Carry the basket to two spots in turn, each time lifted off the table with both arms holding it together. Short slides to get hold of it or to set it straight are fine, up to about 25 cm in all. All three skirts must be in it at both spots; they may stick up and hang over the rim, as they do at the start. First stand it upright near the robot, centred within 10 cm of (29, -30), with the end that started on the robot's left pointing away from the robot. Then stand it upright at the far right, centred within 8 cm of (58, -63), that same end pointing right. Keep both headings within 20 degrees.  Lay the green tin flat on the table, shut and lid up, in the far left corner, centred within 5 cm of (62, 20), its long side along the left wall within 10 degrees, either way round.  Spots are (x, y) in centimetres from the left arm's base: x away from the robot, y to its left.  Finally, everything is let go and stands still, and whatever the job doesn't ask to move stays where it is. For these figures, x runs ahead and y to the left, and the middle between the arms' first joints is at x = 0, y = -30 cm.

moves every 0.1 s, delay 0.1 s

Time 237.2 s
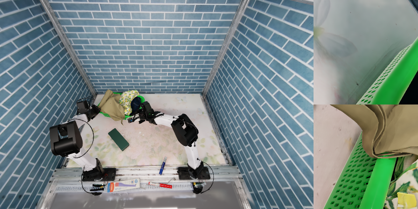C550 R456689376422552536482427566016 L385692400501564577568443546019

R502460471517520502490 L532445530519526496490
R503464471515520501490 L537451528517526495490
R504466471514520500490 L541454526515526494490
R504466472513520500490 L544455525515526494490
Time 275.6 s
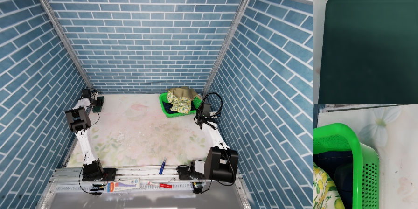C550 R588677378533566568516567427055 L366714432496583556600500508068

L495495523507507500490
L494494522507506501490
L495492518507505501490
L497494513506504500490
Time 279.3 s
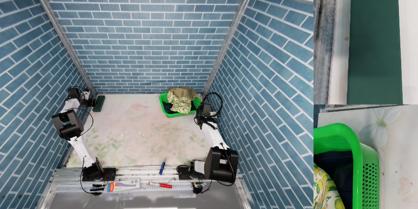C550 R588677378533566568516567427055 L363693415500580560600498502088

L504485494
L503486495
L503486495
L503485495
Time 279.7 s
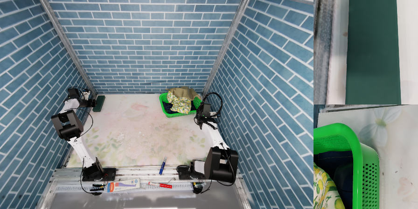C550 R588677378533566568516567427055 L364693415500580560600498502088

L502486496
L501490498
L501497499
L501503500
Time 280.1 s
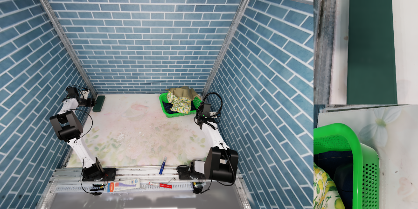C550 R588677378533566568516567427055 L364689414500578562600500500088

L500504500
L500503501
L500502501
L500502501
L500502501
L500502501
L500502501
L500502501
L500502501
L500502501
L500502501
L500502501
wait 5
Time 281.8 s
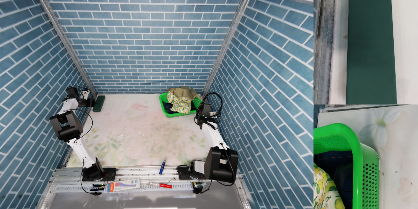C550 R588677378533566568516567427055 L364690414500579561600500500088

hold
hold
hold
hold
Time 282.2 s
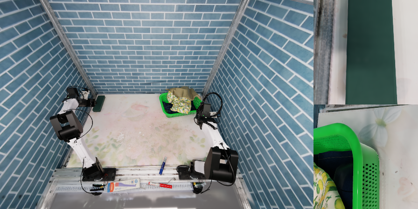C550 R588677378533566568516567427055 L364690414500579561600500500088

hold
hold
hold
hold
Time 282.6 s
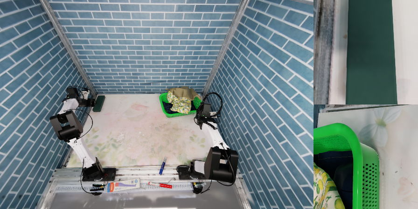C550 R588677378533566568516567427054 L364690414500579561600500500088

done
